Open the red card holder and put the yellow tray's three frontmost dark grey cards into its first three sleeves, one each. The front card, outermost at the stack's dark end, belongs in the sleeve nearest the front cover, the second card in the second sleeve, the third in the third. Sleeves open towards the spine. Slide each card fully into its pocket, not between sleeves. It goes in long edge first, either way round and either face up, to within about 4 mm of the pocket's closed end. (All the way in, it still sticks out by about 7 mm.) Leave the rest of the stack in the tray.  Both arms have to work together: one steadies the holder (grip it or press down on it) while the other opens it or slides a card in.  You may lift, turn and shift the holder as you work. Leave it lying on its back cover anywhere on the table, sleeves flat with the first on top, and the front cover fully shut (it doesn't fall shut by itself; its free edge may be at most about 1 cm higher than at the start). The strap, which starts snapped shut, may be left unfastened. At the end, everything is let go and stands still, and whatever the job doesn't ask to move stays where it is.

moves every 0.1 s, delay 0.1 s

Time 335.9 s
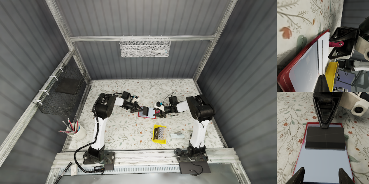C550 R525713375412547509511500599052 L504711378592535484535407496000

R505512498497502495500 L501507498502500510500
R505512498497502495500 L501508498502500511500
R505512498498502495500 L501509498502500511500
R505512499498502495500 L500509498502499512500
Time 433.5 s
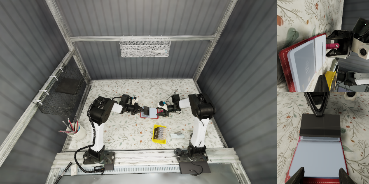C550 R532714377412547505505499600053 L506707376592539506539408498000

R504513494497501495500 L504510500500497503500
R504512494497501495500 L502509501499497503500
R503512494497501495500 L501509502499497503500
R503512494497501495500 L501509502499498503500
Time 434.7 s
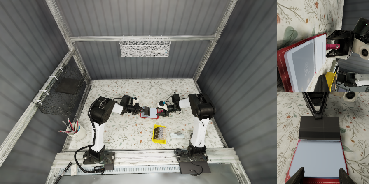C550 R532714377412547505505499600053 L507708375592539507540408499000

R503512494497501495500 L501506501
R503513494497501495500 L501506501
R504513494497501495500 L501506501
R504513495497501495500 L500506500
R504513494497501495500 L501506500
R504513494497501495500 L501506500
R504512495497501495500 L501506500
R504512494497501495500 L500506501
R504513494497501495500 L500506500
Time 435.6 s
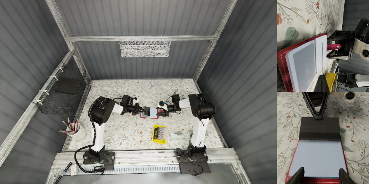C550 R532714377412547505505499600053 L507708375591540508540408499000

R504512494497501495500 L500505500
R504512494497501495500 L500504500
R503512494497501495500 L500504500
R503513494497501495500 L502504500
R504512495497501495500 L502504500
R504512495497501495500 L503505500
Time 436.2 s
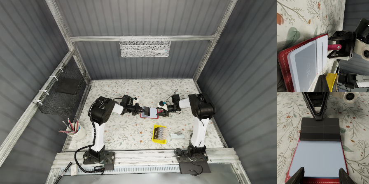C550 R532714377412547505505499600053 L507709375591540508541409499000

R504513494497501495500 L503505500
R504512495497501495500 L504505500
R504512495497501495500 L504504500
R504512495497501495500 L504503501
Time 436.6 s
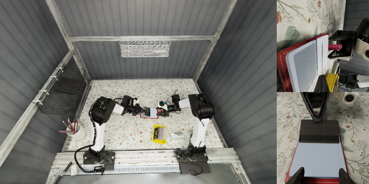C550 R532714377412547505505499600053 L508709375591541507541409498000

R504512494497501495500 L503503501
R504512494497501495500 L502504501
R504513494497501495500 L502503502
R503512494497501495500 L501503502
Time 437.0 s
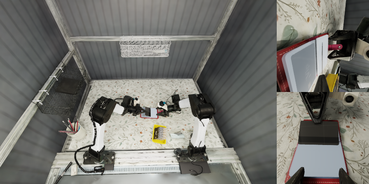C550 R532714377412547505505499600053 L509710375591541508541409499000

R503513494497501495500 L501503502
R504512494497501495500 L501502501
R504513495497501495500 L501502502
R504513494497501495500 L501502502
R504512494497501495500 L501502502
R504513495497501495500 L501502501
R504512495497501495500 L501502502
R504512494497501495500 L501502501
R504512494497501495500 L501502501
R504512494497501495500
R503512494497501495500
R503512494497501495500
R504512494497501495500
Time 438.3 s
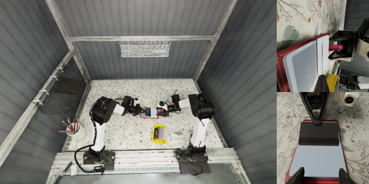C550 R532714377412547505505499600053 L509710375591541508541409499000

R504513495497501495500
R504512495497501495500
R504512494497501495500
R504512495497501495500
R504513495497501495500
R504512494497501495500 L500500501
R504512494497501495500 L501501501
R504512494497501495500
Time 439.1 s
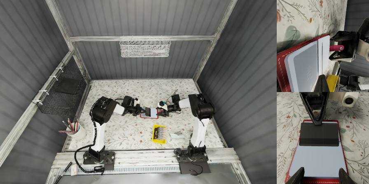C550 R532714377412547505505499600053 L509711375591542508542409499000

R503512494497501495500 L501501502
R503512494497501495500 L501500502
R504512495497501495500
R504512495497501495500
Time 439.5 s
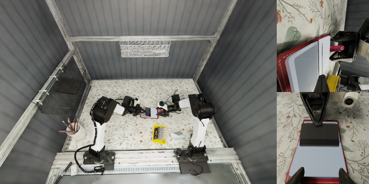C550 R532714377412547505505499600053 L509711375591541508541409499000

R504512495497501495500
R504512495497501495500
R504512495497501495500
R504512495497501495500
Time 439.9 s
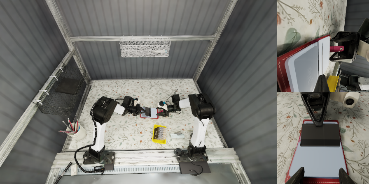C550 R532714377412547505505499600053 L510711376591541509542409499000

R504512494497501495500
R504512495497501495500
R503513494497501495500 L500501499
R503512494497501495500 L501501499
R504512494497501495500 L502501499
R504512495497501495500 L502501499
R504512495497501495500 L503501498
R504512495497501495500 L503502498
R504512495497501495500 L503501498
R504512495497501495500 L503501498
R503512495497501495500 L503501498
R503512495497501495500 L502501498
R504512495497501495500 L502501498
R504512495497501495500 L502501498
R504512495497501495500 L502501498
R504512495497501495500 L502501498
R504512495497501495500 L502501498
R504512495497501495500 L502501498
R503512494497501495500 L501501498
R504512495497501495500 L501501499
R504512495497501495500 L501503498499500501514
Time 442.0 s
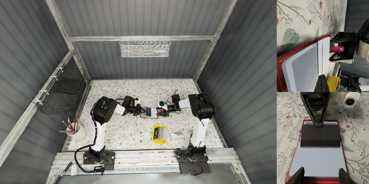C550 R532714377412547505505499600053 L510711375591541509542409499002

R504512495497501495500 L500504499499500502506
R503512494497501495500 L499504499
R503512495497501495500 L495502504501499503500
R504512495497501495500 L494501506502499504500
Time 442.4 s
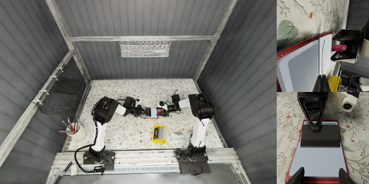C550 R532714377412547505505499600053 L511713374590543507543410501003

R504512495497501495500 L494502505502499505500
R504512495497501495500 L495502505502500505500
R504512495497501495500 L495503505502499506500
R504512495497501495500 L495503505502499506500
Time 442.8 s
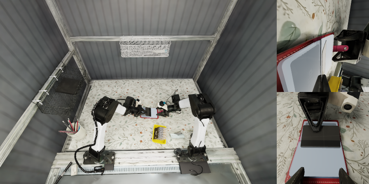C550 R532714377412547505505499600053 L511713374589545506545411500003

R504512495497501495500 L495504504503498507500
R504512495497501495500 L495503504503498506500
R503512495497501495500 L495503504502498506500
R503512495497501495500 L495502504502498505500
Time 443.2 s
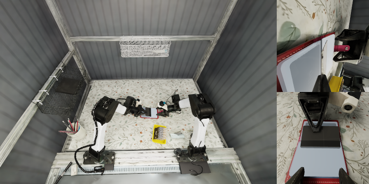C550 R532714377412547505505499600053 L512714374588546505546411499003

R504512495497501495500 L494502504502498505500
R504512495497501495500 L494502504502498505500
R504512495497501495500 L494502504502498505500
R504512495497501495500 L494502504502498505500
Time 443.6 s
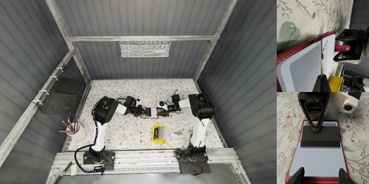C550 R532714377412547505505499600053 L512714374588547505547412499003

R504512495497501495500 L494502504502498504500
R504512495497501495500 L494502504502498504500
R503512494497501495500 L494501503502497504500
R503512495497501495500 L493501503502498504505
R504512495497501495500 L493501502502498504505
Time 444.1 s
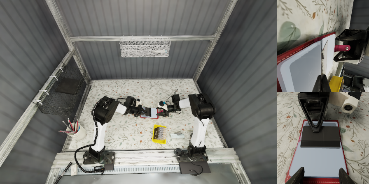C550 R532714377412547505505499600053 L512714374588548506548412500005

R504512495497501495500 L492501503502497505500
R504512495497501495500 L492499503502498504500
R504512495497501495500 L491499503502498504500
R504512495497501495500 L491499504503498505500
R503512495497501495500 L491499503502498505500
R503512495497501495500 L491498503502498504500
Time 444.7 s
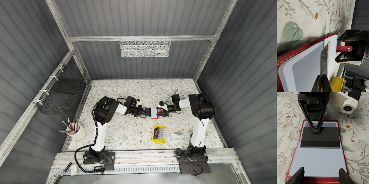C550 R532714377412547505505499600053 L512714374587549506549413499005

R504512495497501495500 L491498503502498504500
R504512495497501495500 L491499503502498504500
R504512495497501495500 L491499503502498504500
R504512495497501495500 L491499503502498504500
R504512495497501495500 L491499503502498504500
R504512495497501495500 L491499504502498504500
R503512495497501495500 L491499503501498504500
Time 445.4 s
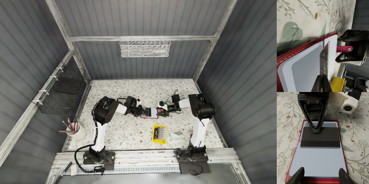C550 R532714377412547505505499600053 L511714374586550507550414499005

R503512494497501495500 L493499502
R504512495497501495500 L494499502
R504512495497501495500 L495499502
R504512495497501495500 L495499502
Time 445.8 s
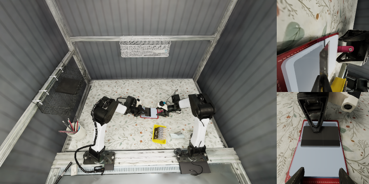C550 R532714377412547505505499600053 L511714374586551507551414498005

R504512495497501495500 L495499502
R504512495497501495500 L494499502
R504512495497501495500 L494499502
R503512495497501495500 L496499501
R504512495497501495500 L496499501
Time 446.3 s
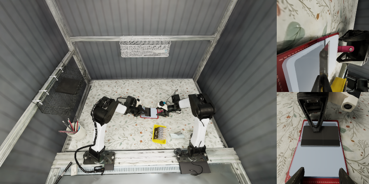C550 R532714377412547505505499600053 L511714374585552507552415498005

R504512495497501495500 L497499501
R504512495497501495500 L497499501
R503512495497501495500 L497499501
R503512495497501495500 L496499501
R504512495497501495500 L497499501
R504512495497501495500 L497499501
R504512495497501495500 L497499501
R504512495497501495500 L498499501500500502500
R504512495497501495500 L498499501501500505500
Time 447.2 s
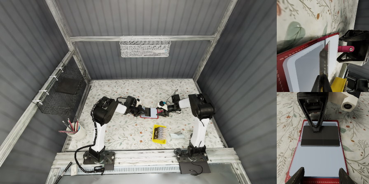C550 R532714377412547505505499600053 L511714374585552507553415498005

R504513495497501495500 L499499501501500507500
R504512495497501495500 L500498501501499508500
R503512495497501495500 L500499500501500506500
R503512495497501495500 L500498499501500504500
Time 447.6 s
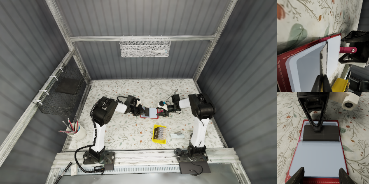C550 R532714377412547505505499600053 L510714374581558508558419498006

R503512495497501495500 L500498499
R504512495497501495500 L500498498
R504512495497501495500 L500497498500500501500
R504512495497501495500 L500497497
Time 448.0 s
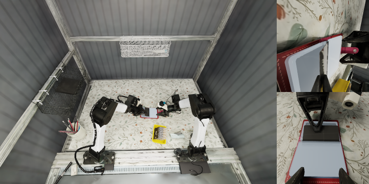C550 R532714377412547505505499600053 L510714374580560509560420498006

R504512495497501495500 L500498497
R504512495497501495500 L500498498
R504512495497501495500 L501497498
R504512495497501495500 L501497498
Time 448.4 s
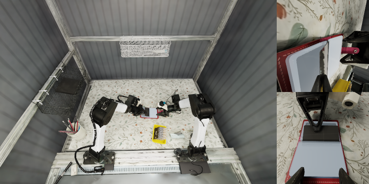C550 R532714377412547505505499600053 L510714374579560509561421498006

R504512495497501495500 L500498498
R503512495497501495500 L500497498
R503512494497501495500 L501497498
R504512495497501495500 L501498498
R504512495497501495500 L500498498
R504512495497501495500 L500497498
R504512495497501495500 L501497498
R504512495497501495500 L501497498
R504512495497501495500 L501498498
R503512494497501495500 L501497498
R503512495497501495500 L501497498
R504512495497501495500 L501497498
R504512495497501495500 L501497498
R504512495497501495500 L500497498
R504512495497501495500 L501497498
R504512495497501495500 L501498498
R504512495497501495500 L501498499
R504512495497501495500 L501497499
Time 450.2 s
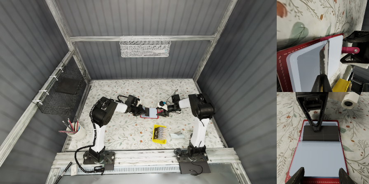C550 R532714377412547505505499600053 L510714374579561509561421499006

R504512495497501495500 L501498499
R503512495497501495500 L501498499
R503512495497501495500 L501498498
R504512495497501495500 L501497499500501493500
R504512495497501495500 L501496499499501487500
R504512495497501495500 L502496498499501481500
R504512495497501495500 L503495499498501476500
R504512495497501495500 L504494502499501479500
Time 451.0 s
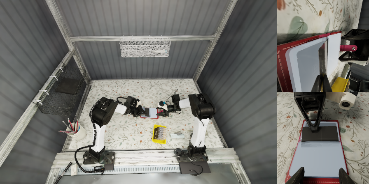C550 R532714377412547505505499600053 L510714373586550509551414500006

R503512495497501495500 L504494502500502485500
R503512494497501495500 L504495502501502490500
R504512495497501495500 L503495501501503492500
R504512495497501495500 L502497500500503493495
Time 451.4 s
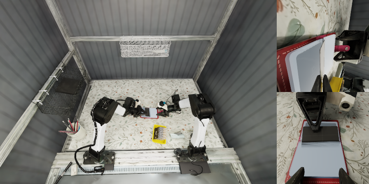C550 R532714377412547505505499600053 L511713374589545510545411499006

R504512495497501495500 L501499499499503493495
R503512495497501496500 L498498499499502494500
R504512495497501496500 L494498499499502495500
R504512495497501496500 L492497499499502495500
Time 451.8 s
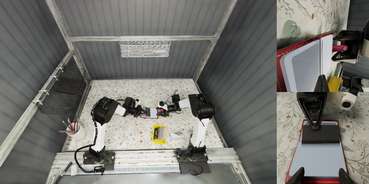C550 R532714377412548505505499600053 L510713374590543509544410499000

R503512494497501495500 L491495499499502495505
R503512494497501495500 L493492499500502496500
R503512494497501495500 L495489498500502496500
R504512494497501495500 L497486498500502496500
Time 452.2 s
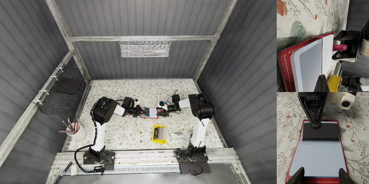C550 R532714377412548505505499600053 L509712374590543509543410501000

R504512494497501495500 L498484498501502496500
R504512494497501495500 L499484499501502496500
R504512495497501495500 L499486500502502496500
R504512495497501495500 L499488500502502496500
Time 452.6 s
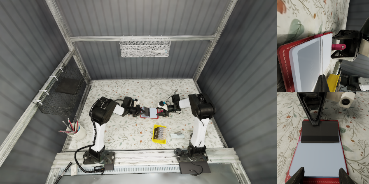C550 R532714377412548505505499600053 L508711373590543509543410501000

R504512495497501495500 L500489500502502496500
R503512495497501495500 L500489501502502496500
R503512495497501495500 L500489501502502495500
R504512495497501495500 L500488501502502495500
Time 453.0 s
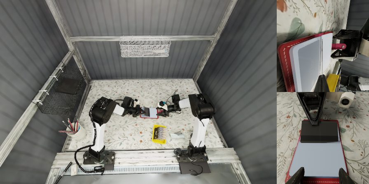C550 R532714377412548505505499600053 L508711373590544508543410502000

R504512495497501495500 L500488501503502495500
R504512495497501495500 L500488501503502495500
R504512495497501495500 L500488501503502495500
R504512495497501495500 L500488501503502495500
R504512495497501495500 L500488501503502495500
R503512495497501495500 L500488502503502495500
R503512495497501495500 L501489502502502496500
R504512495497501495500 L502493501501502497500
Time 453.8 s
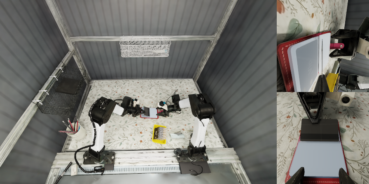C550 R532714377412548505505499600053 L508710373591541508541409500000

R504512495497501495500 L502496500
R504512495497501495500 L502496500
R504512495497501495500 L502496501
R504512495497501495500 L501497501
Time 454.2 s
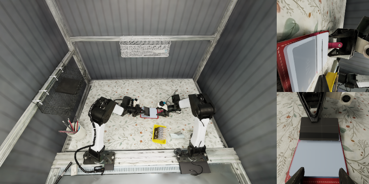C550 R532714377412548505505499600053 L508709373591540507540408500000

R504512495497501495500 L501497501
R503512495497501495500 L501497502
R503512495497501495500 L501497502
R504512495497501495500 L501497501
R504512495497501495500 L501497502
R504512495497501495500 L501497502
R503512495497501495500 L503499501
R504512495497501495500 L504501501
R504512495497501495500 L505502501501501497500
R504512495497501495500 L505505500500501497500
R503512495497501495500 L505507499
R504512495497501495500 L505510497
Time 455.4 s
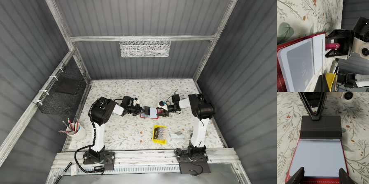C550 R532714377412548505505499600053 L509707374592537509538407497000

R504512495497501495500 L505513496
R504512495497501495500 L505515495497501500500
R503512495497501495500 L504516496497501500500
R504512495497501495500 L505516495497501501500
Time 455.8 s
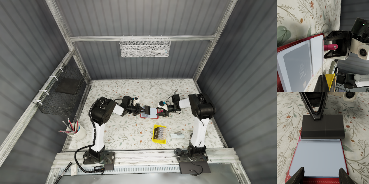C550 R532714377412548505505499600053 L509707375593536510537407497000

R504512495497501495500 L504515495496501501500
R504512495497501495500 L504515495496501501500
R503512495497501495500 L504514495496501501500
R503512495497501495500 L504514495497501501500
R504512495497501495500 L504514495497501501500
R504512495497501495500 L504514495497501501500
R504512495497501495500 L504514495496501501500
